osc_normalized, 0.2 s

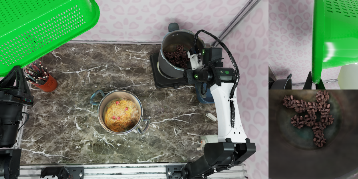R 459 -306 203, 40 6 -91, 23 -97 4, 49. L 341 301 485, 100 -4 8, -8 -1 100, 8. Camera 150 0 920, 31 -5 -95, -1 -100 5

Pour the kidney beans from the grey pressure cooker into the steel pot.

[-0.004, 0.012, -0.003, -0.011, 0.005, 0.027, 0.85, 0.000, 0.003, 0.001, -0.003, 0.003, 0.001, 1.00]
